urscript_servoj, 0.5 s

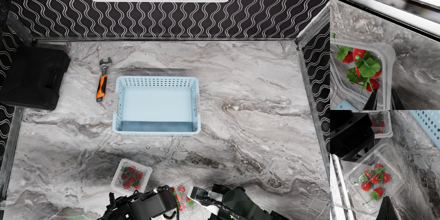R joints 52 51 23 -21 -10 -9, 135 -84 90, 26 62 -74, 91 -41 -2, 0. L joints -64 85 38 -18 3 96, 130 21 31, 14 -39 -91, -31 86 -42, 19. Camera 179 29 772, 32 -2 -95, -1 -100 2
servoj([0.9077, 0.8819, 0.4072, -0.3719, -0.1744, -0.1632]) # right
rq_move(255) # right
servoj([-1.1222, 1.4831, 0.6706, -0.3186, 0.0445, 1.6687]) # left
rq_move(205) # left

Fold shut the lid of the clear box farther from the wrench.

servoj([0.9086, 0.8797, 0.4256, -0.3044, -0.1585, -0.1564]) # right
servoj([-1.1191, 1.4224, 0.6860, -0.3975, 0.0457, 1.6716]) # left
rq_move(207) # left
